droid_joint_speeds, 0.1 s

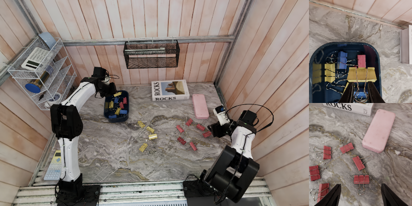R joints -40 72 46 -38 -38 -51, 280 -403 135, 66 25 -71, 34 -94 -2, 62. L joints -9 129 117 -45 11 -21, 557 178 135, 50 -28 -82, 5 -94 35, 20. Camera -142 -72 857, 64 -1 -77, -4 -100 -2

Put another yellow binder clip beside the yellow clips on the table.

[0.00, 0.00, 0.00, 0.00, 0.00, 0.00, 0.30, 0.00, 0.01, 0.00, 0.01, 0.00, 0.00, 0.92]
